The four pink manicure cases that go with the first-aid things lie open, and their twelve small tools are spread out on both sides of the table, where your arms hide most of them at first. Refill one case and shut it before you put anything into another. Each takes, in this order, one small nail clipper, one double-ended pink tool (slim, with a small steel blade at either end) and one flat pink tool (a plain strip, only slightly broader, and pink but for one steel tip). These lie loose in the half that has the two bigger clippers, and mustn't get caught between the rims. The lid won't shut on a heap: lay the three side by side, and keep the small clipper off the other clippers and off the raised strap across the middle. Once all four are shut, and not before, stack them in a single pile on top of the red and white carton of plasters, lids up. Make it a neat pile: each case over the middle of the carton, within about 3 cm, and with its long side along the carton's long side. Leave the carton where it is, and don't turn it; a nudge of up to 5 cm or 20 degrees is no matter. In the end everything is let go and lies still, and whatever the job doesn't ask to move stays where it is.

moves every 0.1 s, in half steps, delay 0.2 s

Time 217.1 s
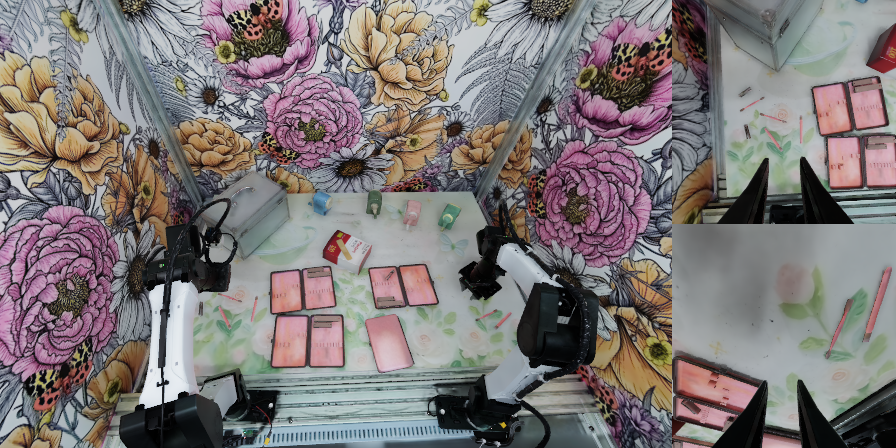C550 R606711353500600503551502414029 L427676348500588548600501498030

R549520468496510501500
R522512485
R509508495
R504506499
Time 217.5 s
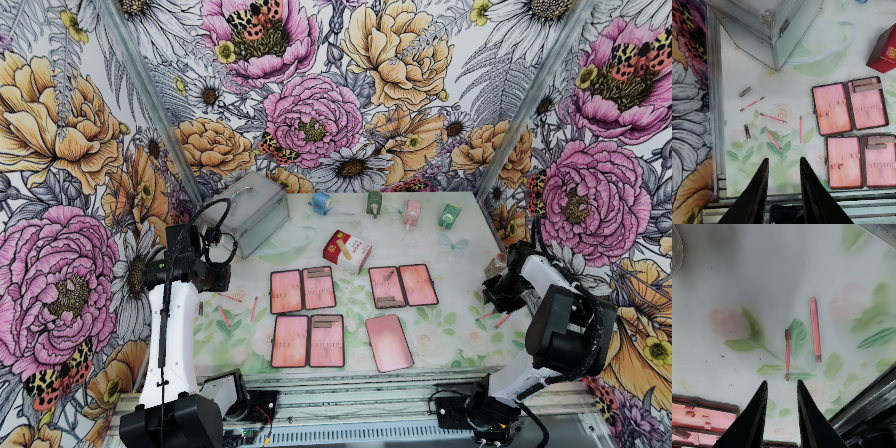C550 R619714345500600500540500408029 L427676348500588548600501498030

R502506499
R502508499
R502506499
R499506498
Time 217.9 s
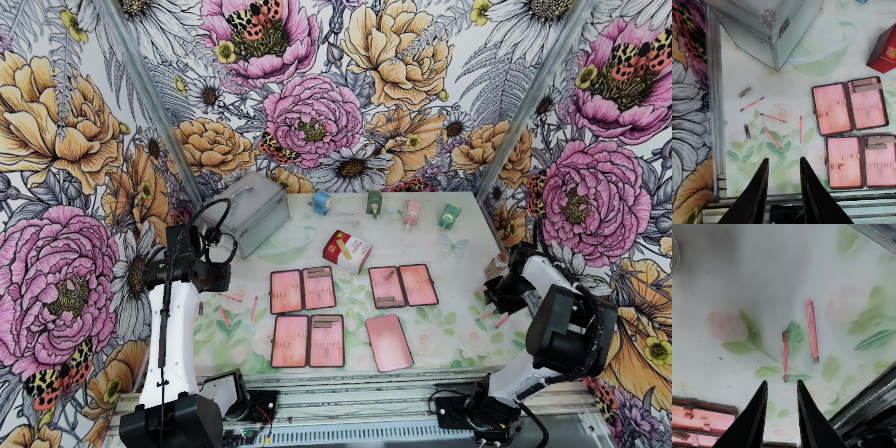C550 R620714345500600500540500408029 L427676348500588548600501498030

R500504500
R500504500
hold
hold
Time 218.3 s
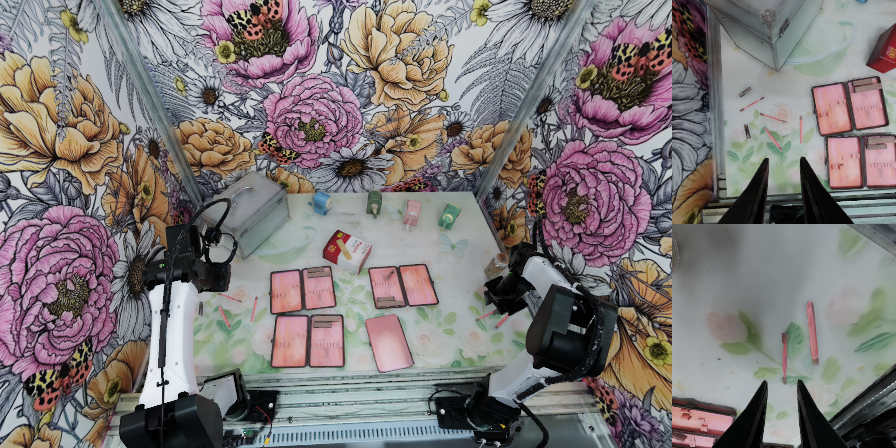C550 R620715345500600500541500409029 L427676348500588548600501498030

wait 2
R499516498
R499528498
R501542496
R501550497
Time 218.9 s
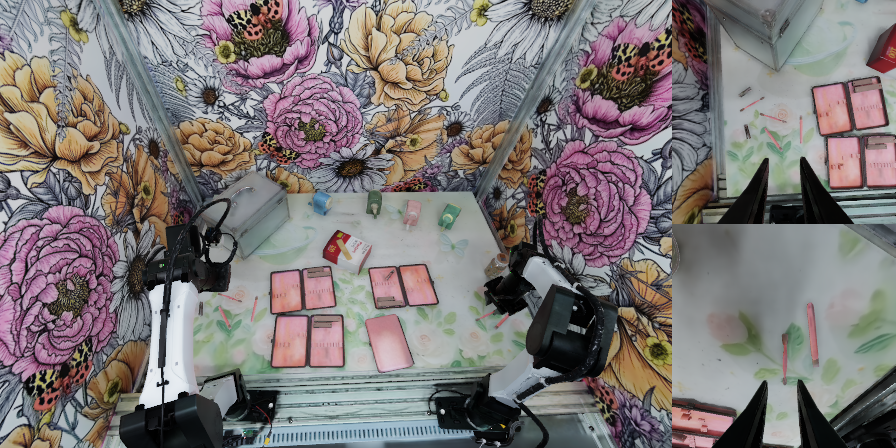C550 R620715345500600501541500409029 L427676348500588548600501498030

R503542503
R502534508
R503524510
R502522506
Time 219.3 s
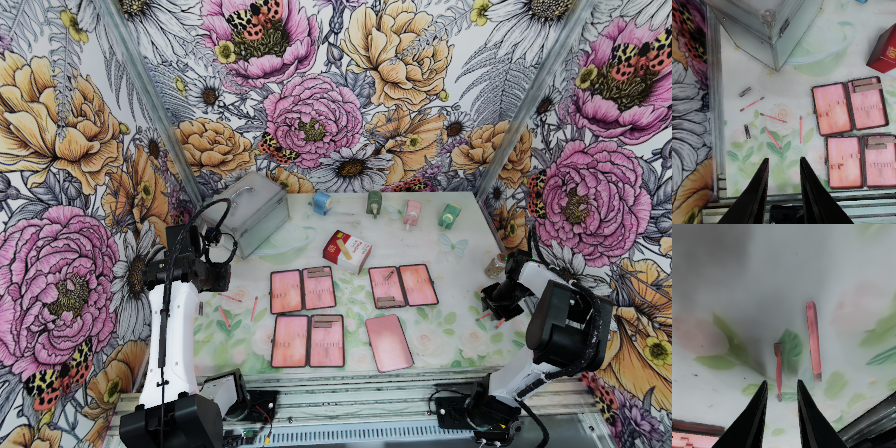C550 R620722343500600499541499409029 L427676348500588548600501498030

R499516504
R499512503
R497512499501498502495
R497512499501498502495
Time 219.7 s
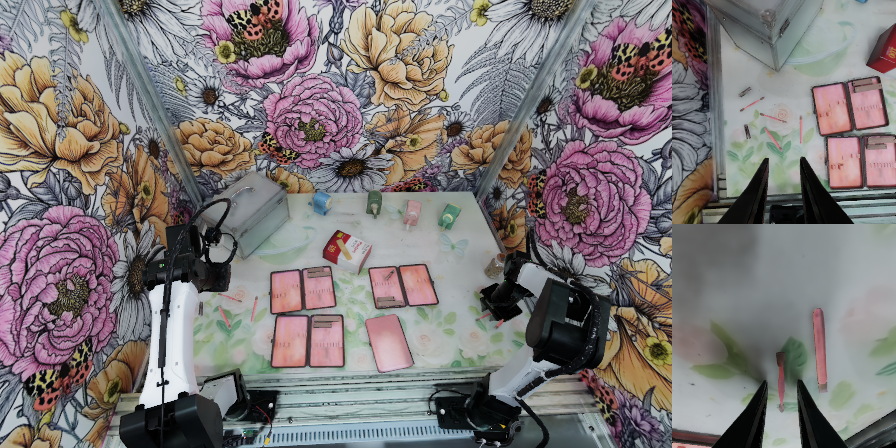C550 R621724344500600500541500409029 L427676348500588548600501498030

R497512499499500503492
R499512496499500503492
R499512496499500503492
R497512497499500503492
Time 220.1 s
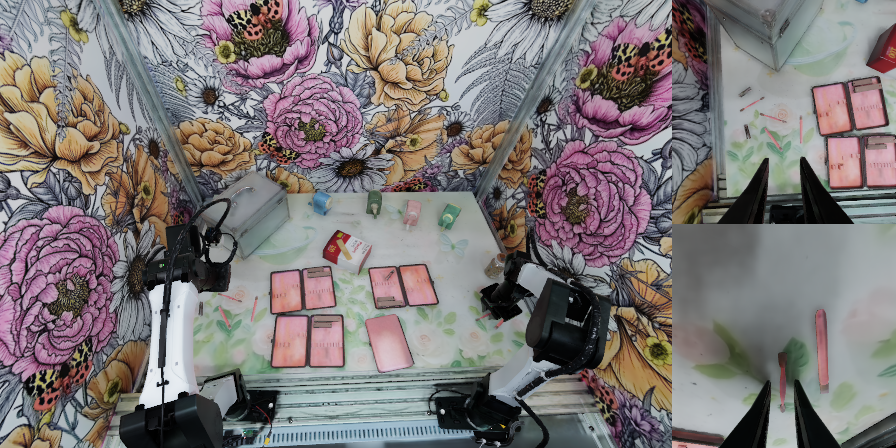C550 R621724344500600501541501409021 L427676348500588548600501498030

R495512497499500503493
R495510497499500503495
R495510497499500503495
R495510497498500501495
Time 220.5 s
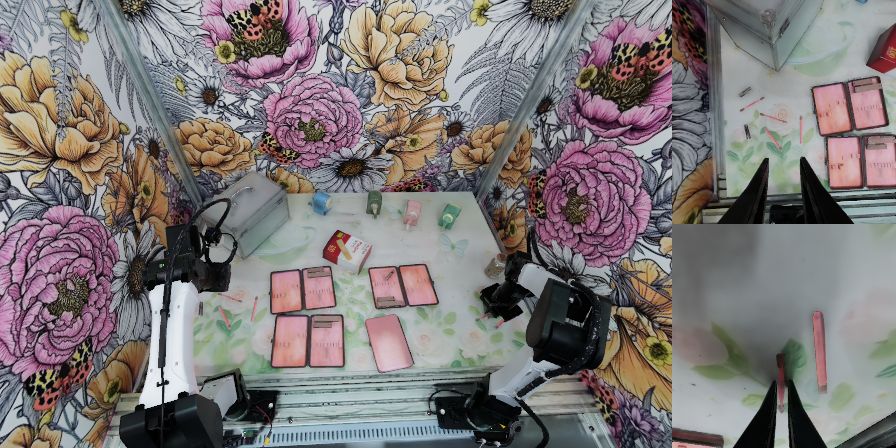C550 R621724344500600501541501409009 L427676348500588548600501498030

R495510497498500501495
R497510497
R497510497
R495510497499500503506
R495510497
R496508499
R496508499
R497508499
R497508499
R497508499
R497508499
R497508499
R497508499
R497508499
R497492499
R497478499
R492442494496498501500
R487408492494496502500
R442400510496472501500
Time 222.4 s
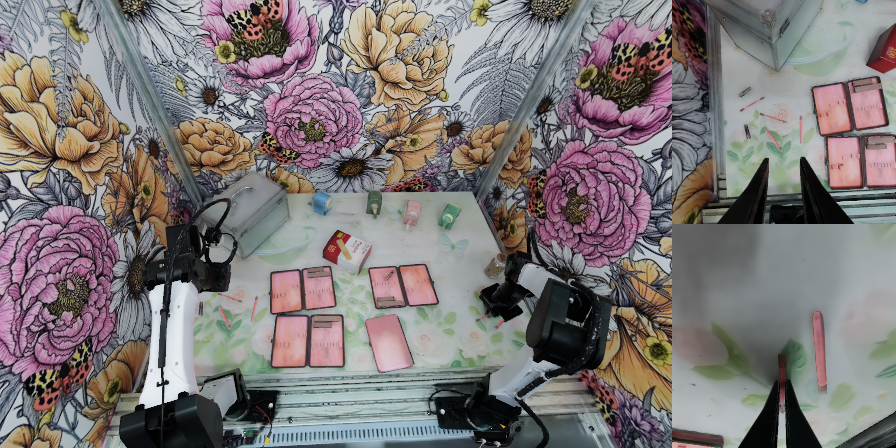C550 R621724344500600500541500409006 L427676348500588548600501498030

R399408526499452503500
R354432536499432503500
R344446539498426501500
R346454545500424500500
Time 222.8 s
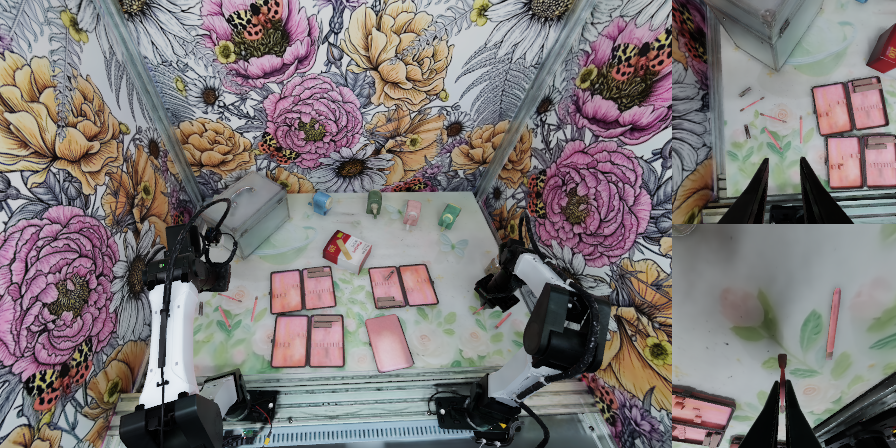C550 R612714347499600499555499416006 L427676348500588548600501498030

R351462552500424500500
R350476550498422501500
R351482545498422501500
R351486541496424501500
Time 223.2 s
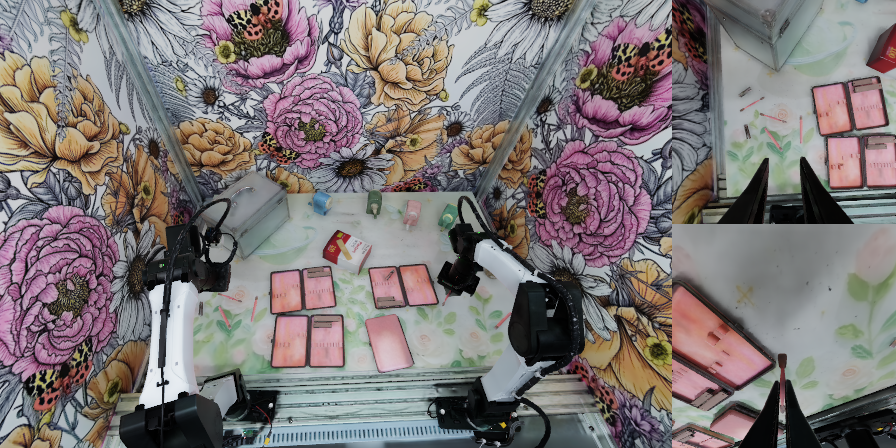C550 R585710355500600499585499447006 L427676348500588548600501498030

R354488542496424501500
R349494565508434504500
R342498584519442507500
R380514563517460507500
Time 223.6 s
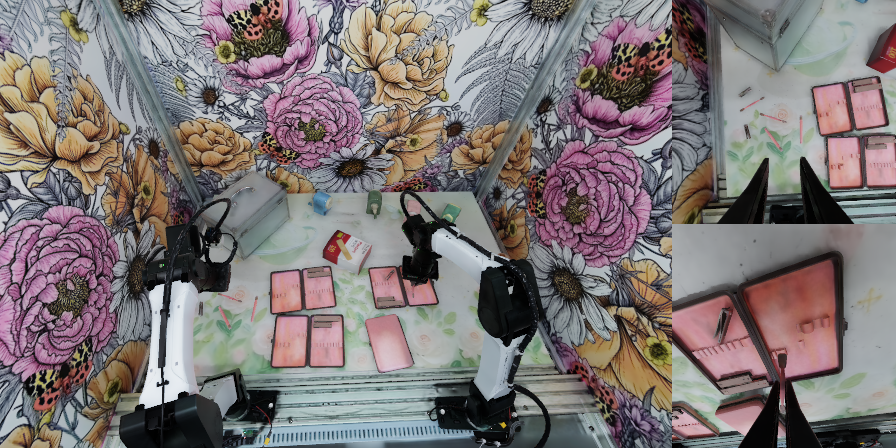C550 R560712364501600498599499486006 L427676348500588548600501498030

R416528539510476505500
R466530506500488500500
R490524495495496497500
R494504495
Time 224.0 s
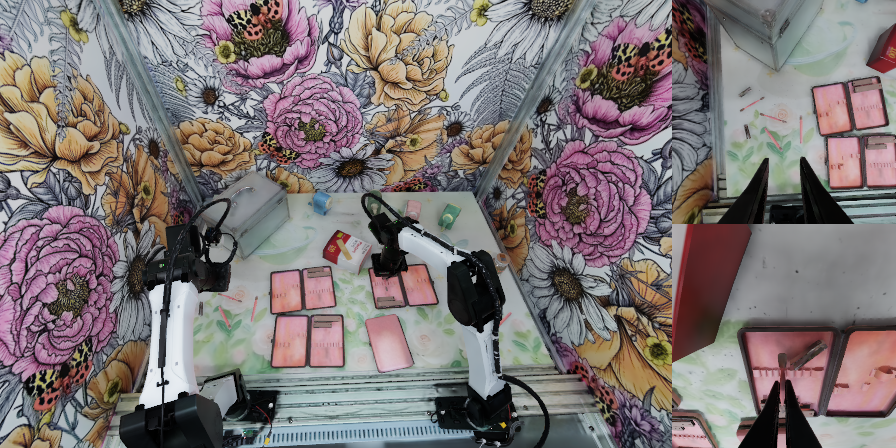C550 R542718371499600502600501508006 L427676348500588548600501498030

R497494497
R497492497
R497492497
R497492497
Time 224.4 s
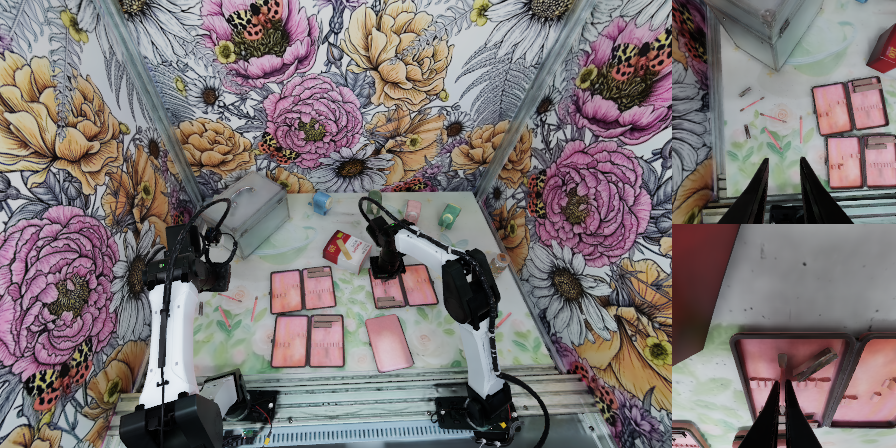C550 R542721371500600500600500508006 L427676348500588548600501498030

R497490499
R497490499
R497490499
R497490499
R498492501
R499492503
R497492503
R497492505
R497492503
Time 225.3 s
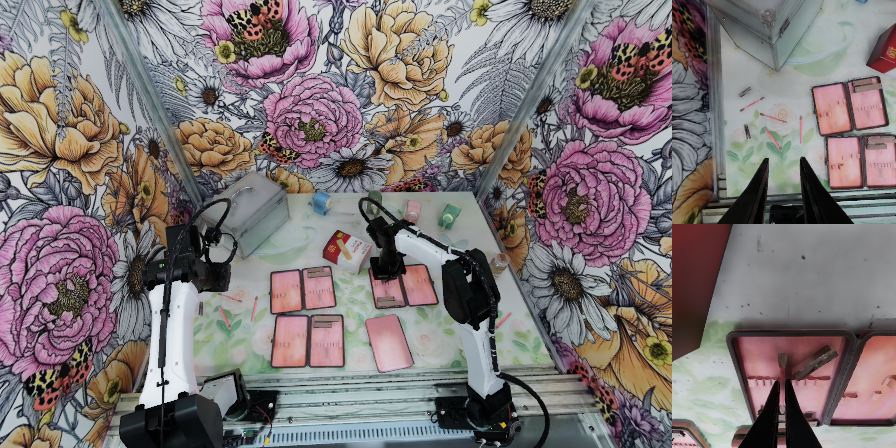C550 R542721370500600499600500508006 L427676348500588548600501498030

R499494503
R498496501
hold
hold
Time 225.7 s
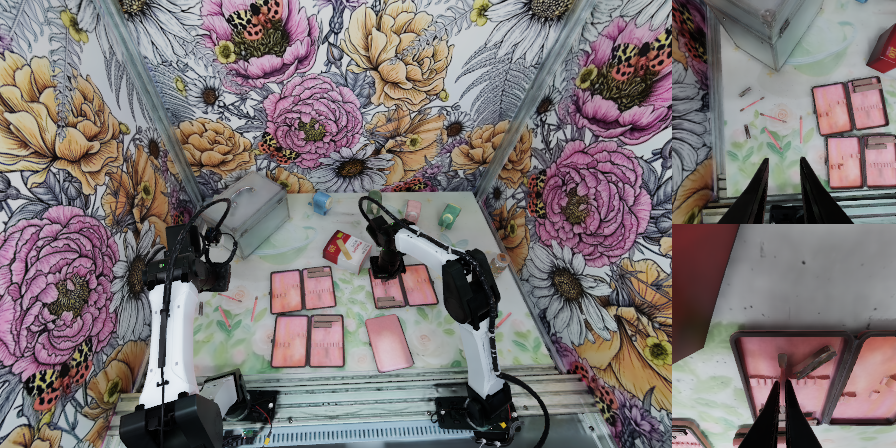C550 R542720371500600500600500508006 L427676348500588548600501498030

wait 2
R498498501501500502514
R498496501501500502510
R498484501501500502505
R500470500
R522448497503510501500
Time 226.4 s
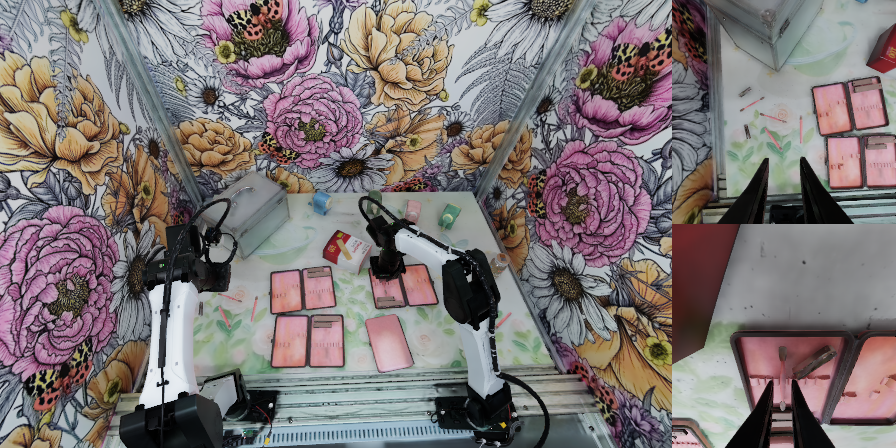C550 R542720371500600500600500508017 L427676348500588548600501498030

R547432489505522503500
R591436471505536503500
R632456454500548500500
R656482444497554499505
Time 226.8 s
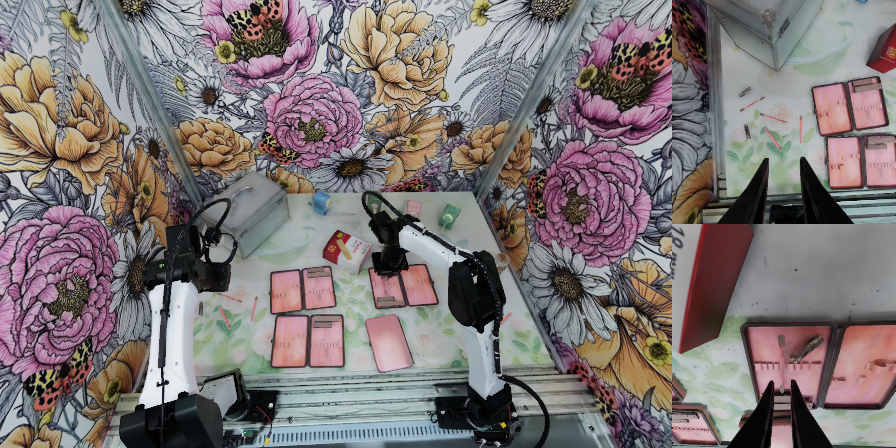C550 R544713370498600503600502505016 L427676348500588548600501498030

R654496449497552499505
R648506451500548500506
R647510455502544499500
R647516455504544499500
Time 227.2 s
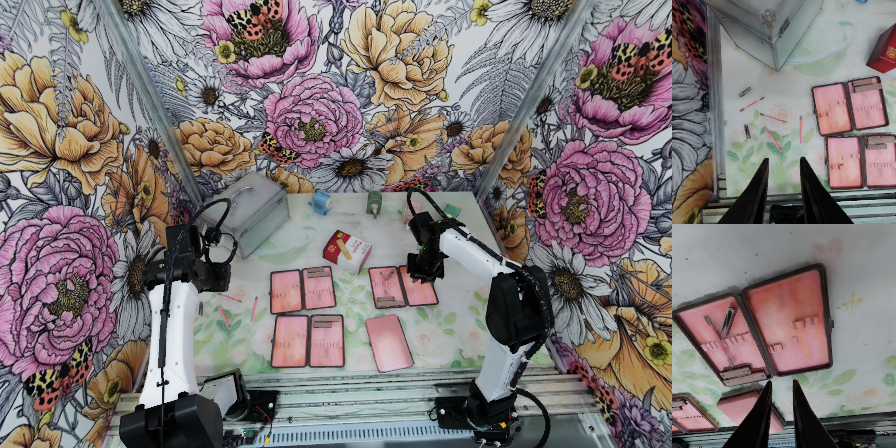C550 R565707363499600502598502482020 L427676348500588548600501498030

R647522455504544499500
R649528453504542499505
R649532453501542497505
R643534448499542498500
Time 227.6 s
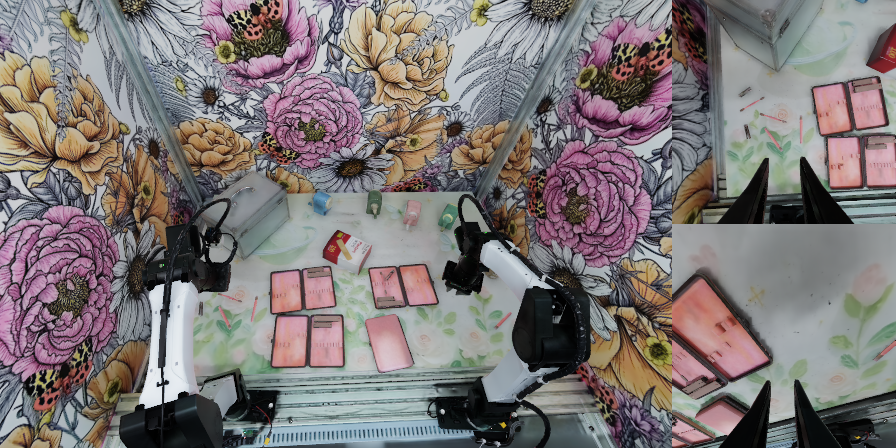C550 R593707354499600503588502453024 L427676348500588548600501498030

R638536446497544499500
R614534449497538499500
R594532453498532501500
R564530463496522501500
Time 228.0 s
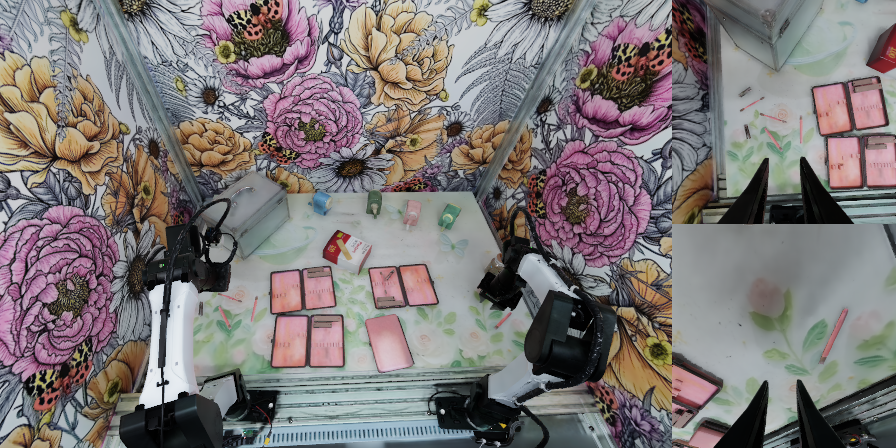C550 R618711345500600503572502430027 L427676348500588548600501498030

R545530469494516502500
R522528478492508502500
R510528484492504502500
R503526489492502502500
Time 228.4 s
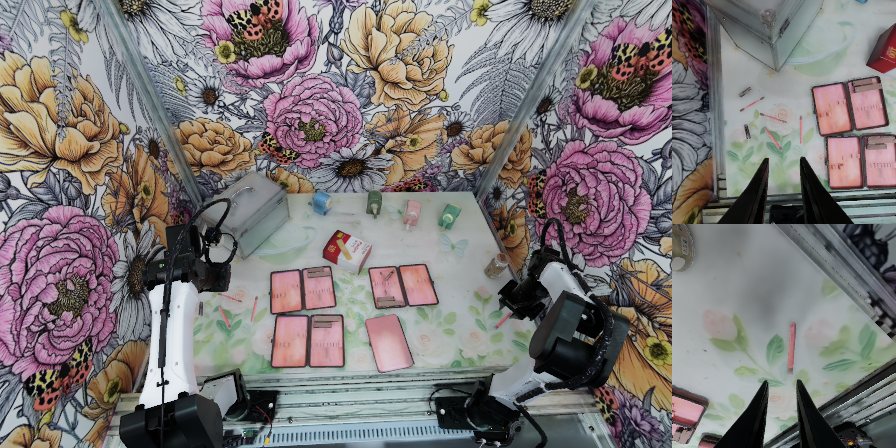C550 R629712340501600503561502421027 L427676348500588548600501498030

R503524489492502502500
R501524489493500504500
R501524489495500504500
R501520491
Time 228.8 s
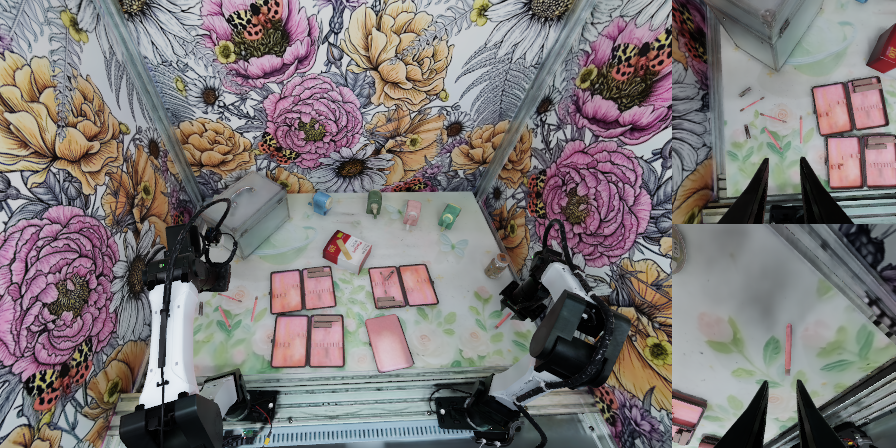C550 R629713340501600503561502421027 L427676348500588548600501498030

R500512494
R501506497
hold
hold
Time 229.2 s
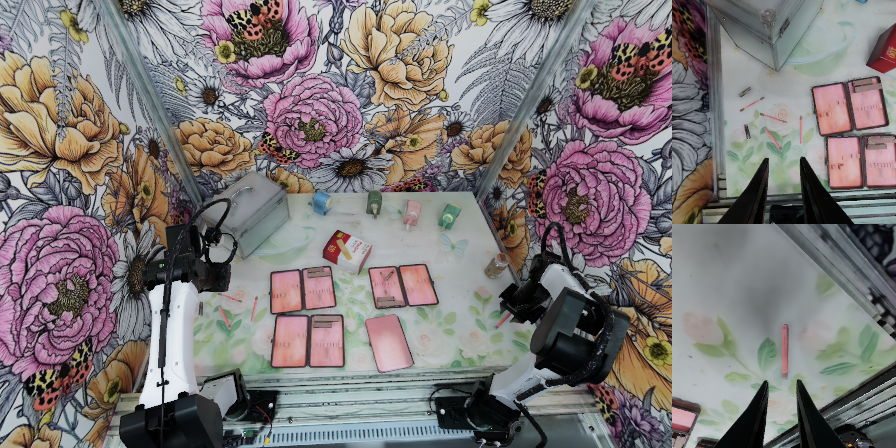C550 R630715339500600501561501420027 L427676348500588548600501498030

hold
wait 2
R499512498
R499524498
R501538497
